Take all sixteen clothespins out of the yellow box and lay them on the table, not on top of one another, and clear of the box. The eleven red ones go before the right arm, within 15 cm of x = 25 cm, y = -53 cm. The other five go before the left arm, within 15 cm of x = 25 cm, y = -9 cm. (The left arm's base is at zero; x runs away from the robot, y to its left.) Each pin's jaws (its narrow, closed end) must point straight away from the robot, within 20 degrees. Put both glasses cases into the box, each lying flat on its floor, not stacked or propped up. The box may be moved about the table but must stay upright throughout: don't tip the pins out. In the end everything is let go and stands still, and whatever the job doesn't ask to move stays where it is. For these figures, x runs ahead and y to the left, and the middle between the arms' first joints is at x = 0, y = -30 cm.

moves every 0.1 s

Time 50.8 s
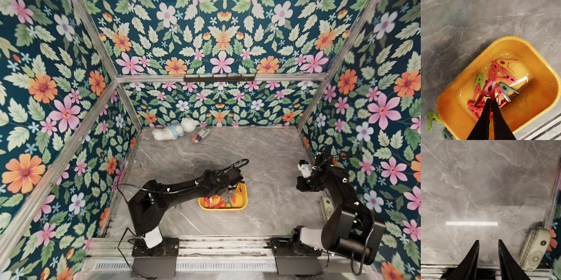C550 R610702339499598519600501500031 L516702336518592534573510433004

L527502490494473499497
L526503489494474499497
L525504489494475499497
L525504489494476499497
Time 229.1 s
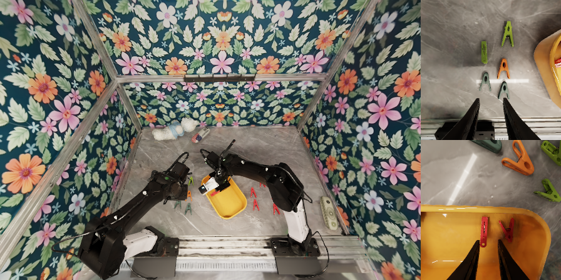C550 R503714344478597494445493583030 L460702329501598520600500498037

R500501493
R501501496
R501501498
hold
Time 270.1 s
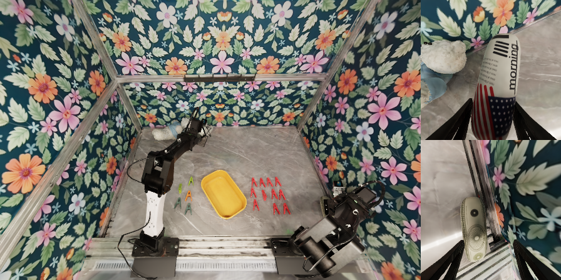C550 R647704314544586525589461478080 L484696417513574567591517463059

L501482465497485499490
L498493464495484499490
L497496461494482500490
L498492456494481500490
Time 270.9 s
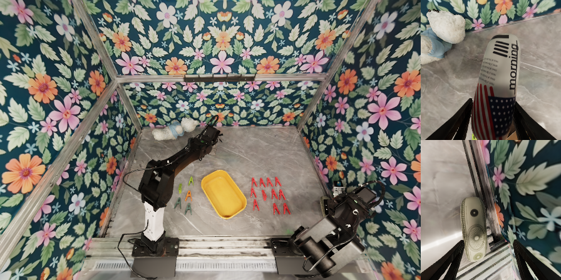C550 R647704314544586525589461478080 L494691394498579561598512487059

L497503450495478500490
L495503454496480500490
L494501454496480500490
L494500453497479500490
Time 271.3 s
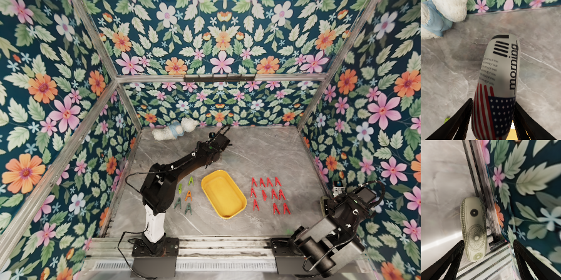C550 R647704314544586525589461478080 L498692382492582557600509500059

L491499460498481501490
L492500458498481501490
L491500456497481502490
L489499463498483502490
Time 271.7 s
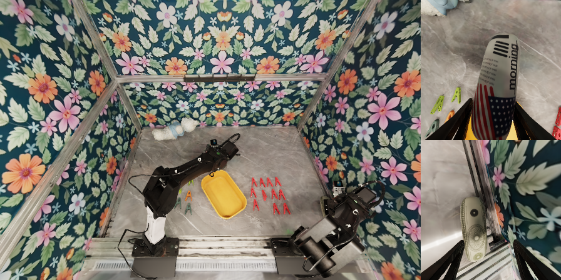C550 R647704314544586525589461478080 L502694369486584552599507515059

L491498461498483502490
L492497460499482502490
L491495466499484502490
L494495463499484502490
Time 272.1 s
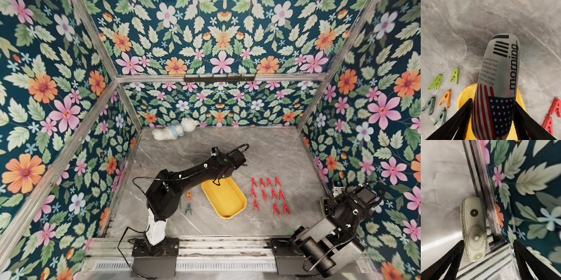C550 R647704314544586525589461478080 L506695358483586547596505527059

L494496462499482502490
L492497465499483502490
L494500460498483503490
L493504458497482503490
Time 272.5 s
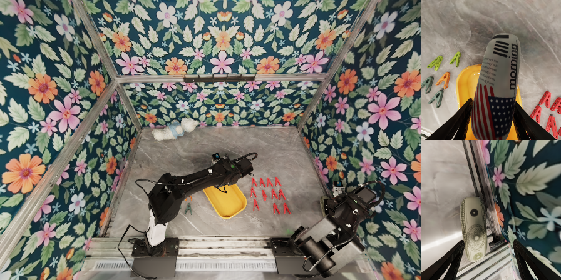C550 R647704314544586525589461478080 L510693347481587545592500540059

L493505457496482504490
L493509458496483504490
L491511462496484505490
L488511467496486505490
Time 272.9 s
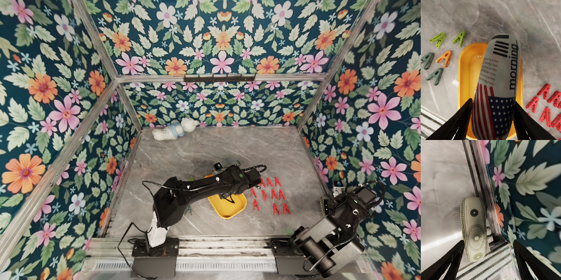C550 R647704314544586525589461478080 L514695336479589540586498551059

L487510472496488506490
L486508477497489506490
L486507481497491507490
L485506483497493507490
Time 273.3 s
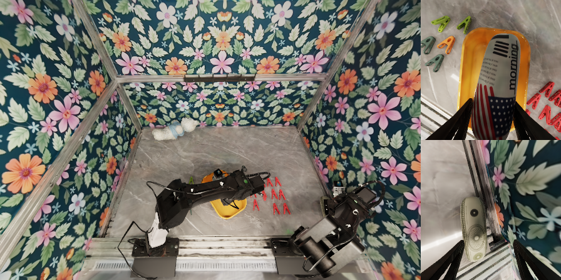C550 R647704314544586525589461478080 L516697330478590537581496559059

L485504485497494508490
L484504485498495508490
L484504485498495508490
L484504485498496509490
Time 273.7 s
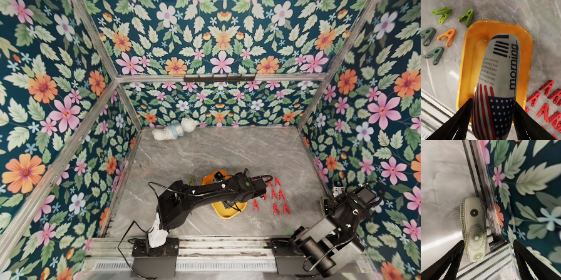C550 R647704314544586525589461478080 L517697328478591536579495561059

L482504488497496509490
L481503491497497510490
L480502493498498510490
L480502494498499510490
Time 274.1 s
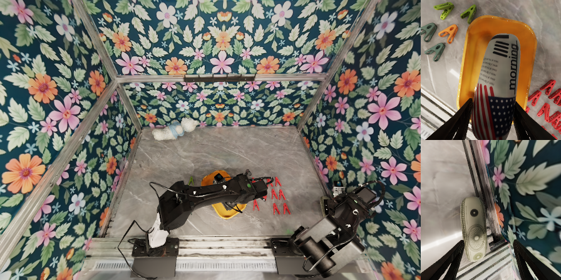C550 R647704314544586525589461478080 L517698326478591535577495563058

L480502494498499510490
L480502494498499510490
L482502495498499509490
L485502496499500508490
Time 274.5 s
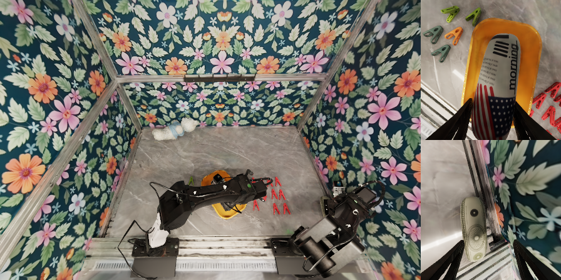C550 R647704314544586525589461478080 L515698325474591533577498564058

L488502497499500506490
L492501498500500504490
L495501500
L497501501
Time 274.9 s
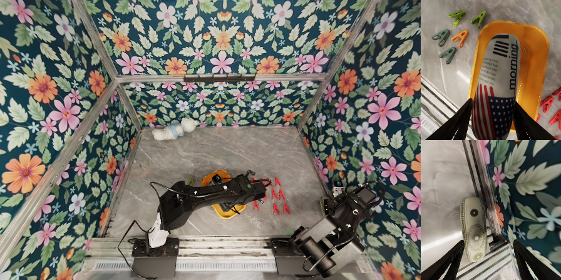C550 R647704314544586525589461478080 L513698324470590532577503564058

hold
hold
L501499501
L502499501
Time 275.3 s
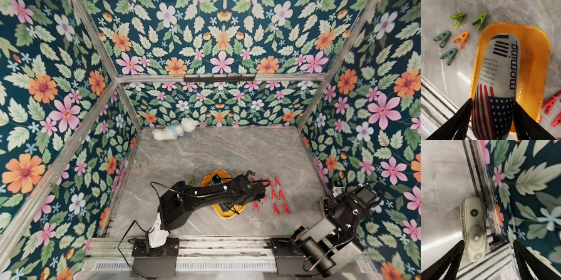C550 R647704314544586525589461478080 L512698324469589533577503564058

L502499501
L502499501
L502499501
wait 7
R498507502499500502500 L501505501499500501490
R495513504498500504500 L500511501499500503490
R495523503496500508500 L498524501498500508490
R494530504494501511500 L497535501497500511490
R496532502493501512500 L497538501497500512490
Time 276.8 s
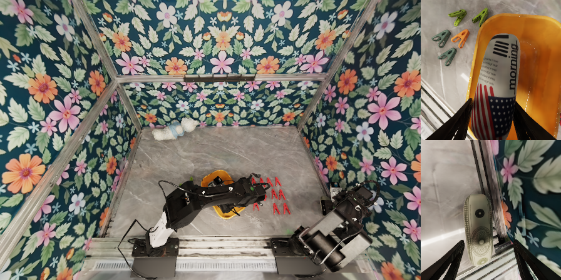C550 R645712314536591520593468481080 L511707324461587530576511564058

R498529502493501512500 L498534501497500510490
R501524502493501510500 L499527501497500508490
R501523503494501510500 L500522501498500506490
R499521501494501508500 L500517501498500505490
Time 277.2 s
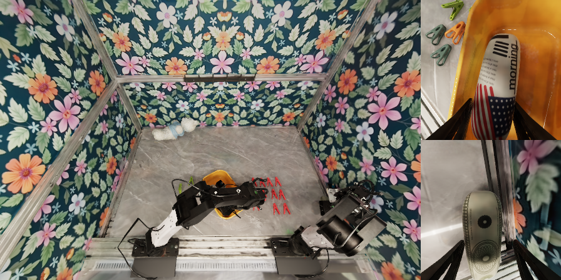C550 R646720315525596512596477483080 L511717324454584528575520563058

R498519500495501508500 L498514501498500505490
R497512500497501505500 L498507501499500503490
R497506501498501503500 L497503501
R496505500499501502465 L497502499499500502514
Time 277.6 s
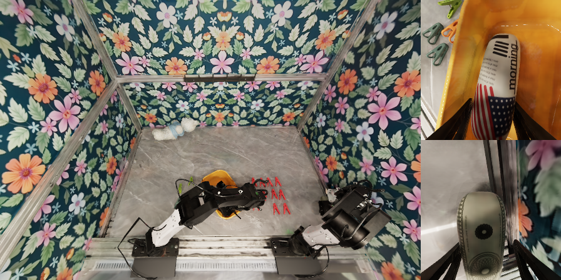C550 R646722315521597510597480483072 L511719325452583528574522563059

R496506499499501502465 L497502499499500502509
R496506499499501502481 L497502499499499502506
R496506499499501502491 L497502499
R496506499499501502491 L499495497
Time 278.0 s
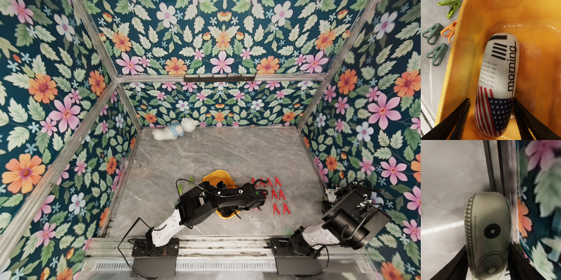C550 R646722315522597510597480483054 L511719325452583528575522563067

R496506499499501502491 L501488496
R496499499501501500490 L502474495499499498500
R496491499503501497490 L501464494500500495500
R496482499506501493490 L499453493501500492500
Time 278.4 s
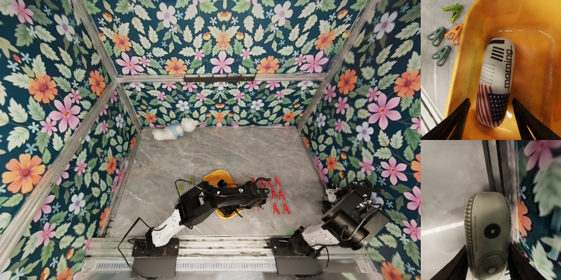C550 R646722315522597510596480483054 L513716325452583528574521563067

R497474500508500490490 L500441494503500487500
R495472501509500489490 L495448495501503489500
R493474501508499490490 L489463496499505492500
R482480502506497494490 L482482497497507496500
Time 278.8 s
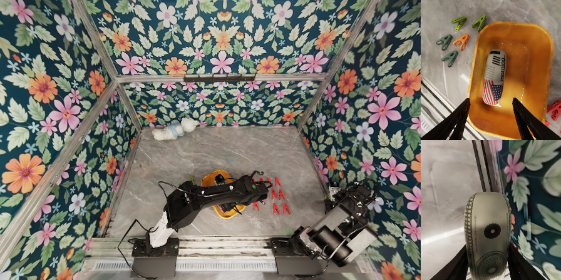C550 R646712316536591520593468480054 L512700325463587532578510562067

R474483503505496496490 L478496497495509499500
R464489505503494500490 L480500500496510497500
R457494504501494503490 L483499503496510494500
R457498502499495505490 L483497504496511492500
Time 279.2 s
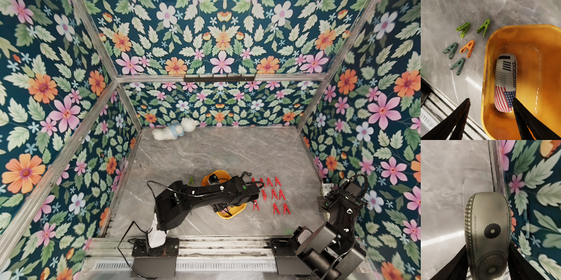C550 R637706319537589528593465486054 L505701324463587532582514556067

R458500500498496505490 L484497503496511491500
R462501498498498505490 L483499503496512491500
R464501497498499504490 L483501503495513491500
R468500497498499504490 L482502503495514491500
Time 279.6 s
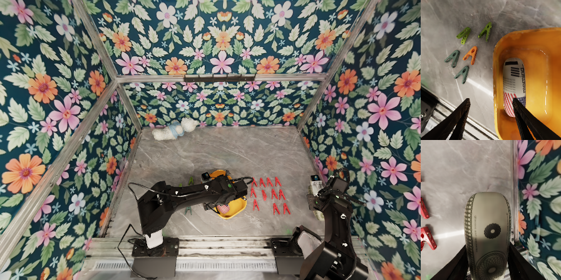C550 R623704323531590531595469495054 L495701326471590532588512547067

R470500497498499503490 L481501503495515491500
R472499497498500503490 L479501503494516491500
R474498498499500502490 L478501504494518490500
R476496499500501502490 L476502504494519490500
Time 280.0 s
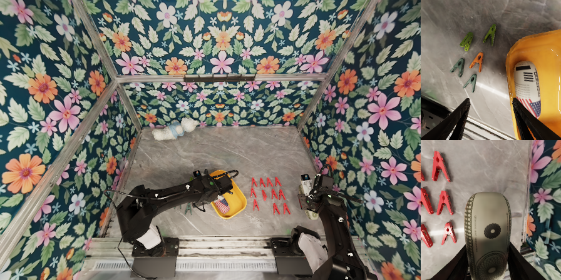C550 R614704323527591531596472501054 L486701327478593530592510537067

R478494500501501501490 L475503504493521490500
R478492501501501501490 L476502504493521491500
R479490503501501501490 L478502504494522491500
R480489504502501501490 L480502503494522491500
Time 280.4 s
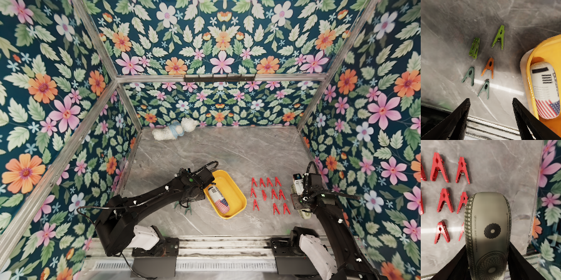C550 R604703324523592532596474506054 L473702328487596524597507522067

R480490504502501501490 L481502502494522492500
R479491504502500501490 L486501503495520492500
R479490504501500501490 L490500502496519493500
R478490505501500500490 L498500501499515493500
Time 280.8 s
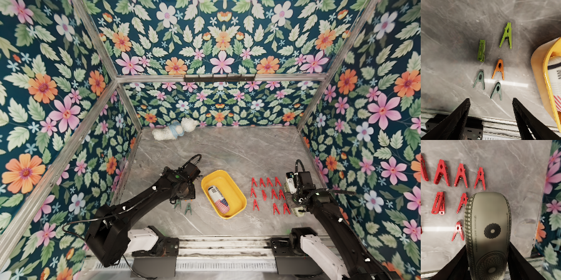C550 R596701326519592534596476511054 L465702329493598519599505509067

R477490506501500500490 L504500500500511494500
R475490506502500501490 L508500499501508494500
R475490506502501501490 L508500501502505495500
R472489507502500501490 L507500501502503495500
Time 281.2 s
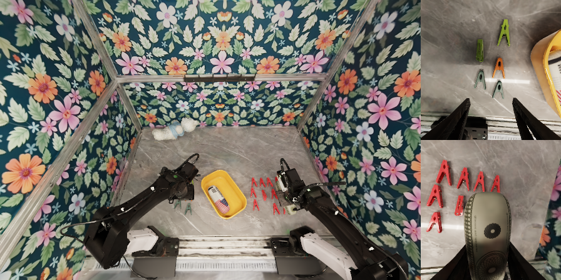C550 R587700328516593534596477517054 L465702329495598518600504503067

R470490508502499501490 L507500502502503495500
R466491509502499502490 L506499502502502495500
R464493510503498502490 L505498502502501497500
R476494508503500502490 L502499501
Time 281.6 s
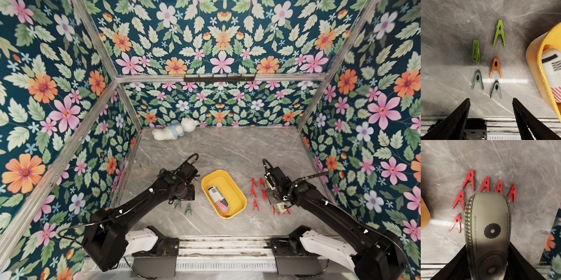C550 R573699330512594533595479525054 L466702329499598519600500500067

R475495510503500502490
R470494512504499502490
R466494513504497502490
R462494514504496503490
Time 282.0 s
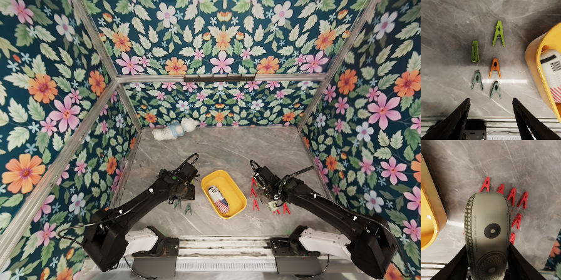C550 R564700331509594533594481529054 L466702329500598520600500500067

R462494514504497504490
R463494514503497504490
R461495514503496504490
R459495513503495504490
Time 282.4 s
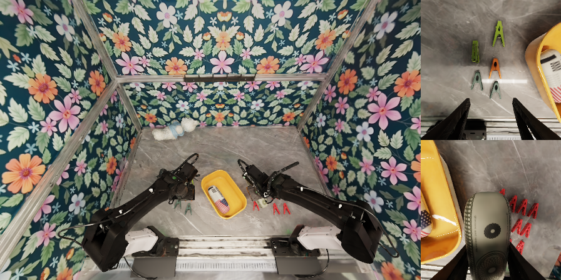C550 R552700335505594534592483535054 L466702329500598520600500500067

R460495511502495504490
R459496511502495504490
R458496512501495505490
R460496511501495505490
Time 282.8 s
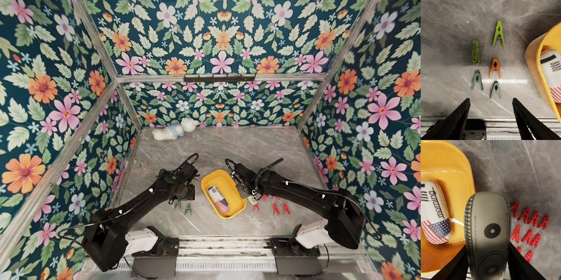C550 R541700338501594534590484540054 L466702329500598520600500500067

R462496509501495504490
R467496508501495504490
R470496507501495503490
R476496506501496503490
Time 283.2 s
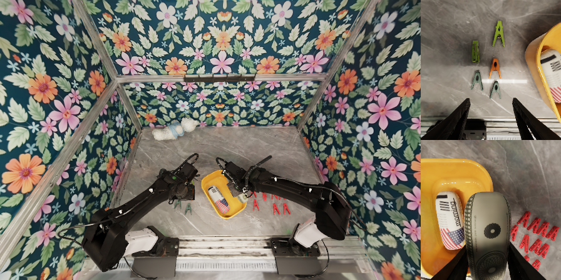C550 R529700340496594534588487545054 L466702329500598520600500500067

R480496505501496503490
R485496503501497502490
R486497503501497502490
R487497503501497501490
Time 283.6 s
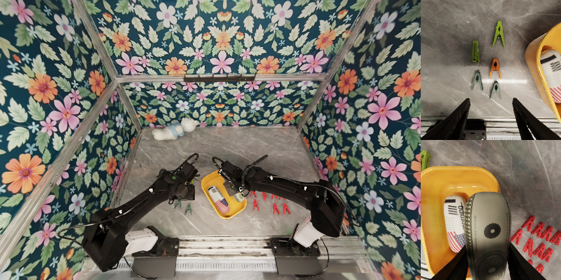C550 R526700341494594533588489547054 L466702329500598520600500501067

R487497504501497501490
R487496504501497502490
R487496503501497502490
R489497502501497501490
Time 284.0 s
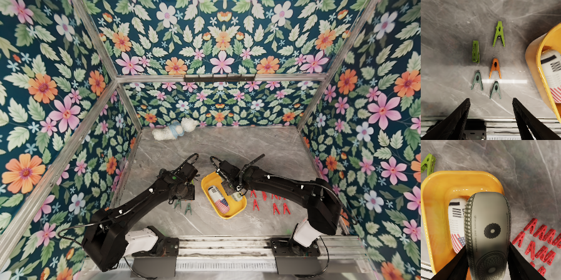C550 R522700342493594533587489548054 L466702329500598520600500501067

R491497502
R493497502
R495496502
R495496502
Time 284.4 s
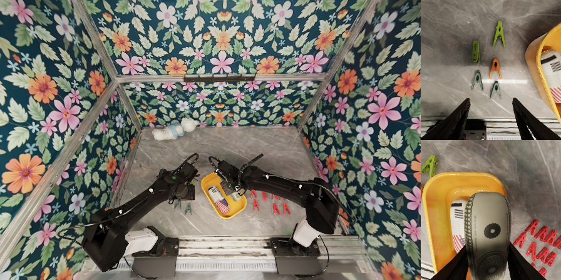C550 R521700342493594533587490548054 L466702329500598520600500501067

R496497501
R496497501
R497498501
R498498501
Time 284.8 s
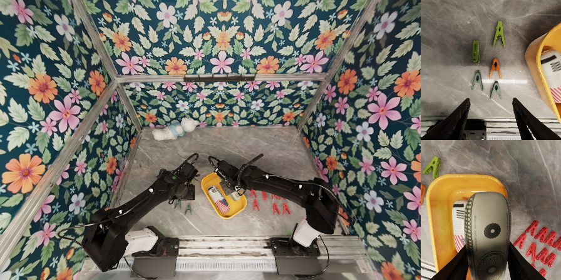C550 R521699342492594534586490549054 L466702329500598520600500501067

hold
hold
hold
R500506501499500499490
R499513501498499498490
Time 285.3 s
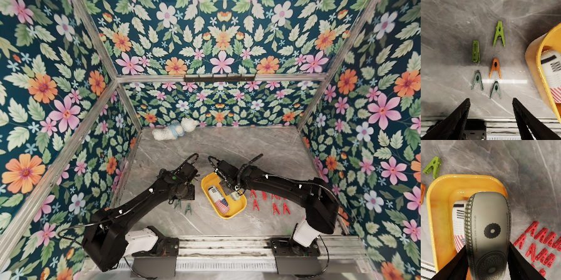C550 R520700342493594533586489550054 L466702329500598520600500501067

R499527501496498494490
R500536501496498493490
R501530501496499494490
R501526501497499495490
